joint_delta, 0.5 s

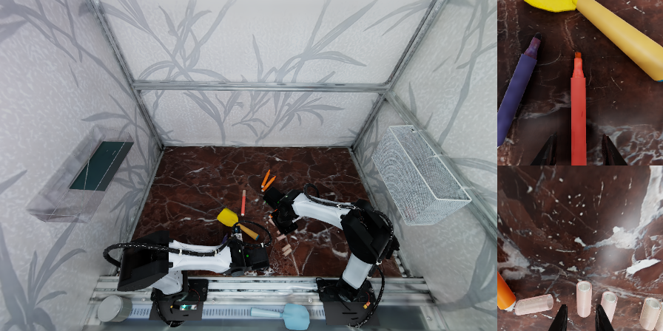R joints 44 103 66 -52 0 104, 228 -88 29, 1 0 -100, -87 -49 -1, 26. L joints -77 84 41 -43 -25 -81, 118 95 30, 42 3 -91, 8 -100 0, 41. Camera -112 59 884, 63 0 -78, 0 -100 1

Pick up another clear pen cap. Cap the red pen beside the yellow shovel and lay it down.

R500519480537499500499 L516523476556503517501
